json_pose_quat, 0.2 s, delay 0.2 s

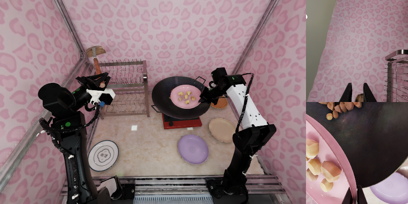R 414 -211 273, 30 34 -89, -44 -78 -45, 6. L 315 261 564, 75 -65 13, 3 -17 -99, 18. Camera -96 80 871, 66 0 -75, -3 -100 -3
{"right": {"position": [0.414, -0.211, 0.273], "rotation": [0.211, -0.937, 0.256, -0.105], "gripper": 0.006}, "left": {"position": [0.315, 0.261, 0.564], "rotation": [0.277, -0.304, 0.584, -0.700], "gripper": 0.018}}

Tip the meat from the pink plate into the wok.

{"right": {"position": [0.443, -0.247, 0.268], "rotation": [0.169, -0.941, 0.255, -0.147], "gripper": 0.000}, "left": {"gripper": 0.000}}
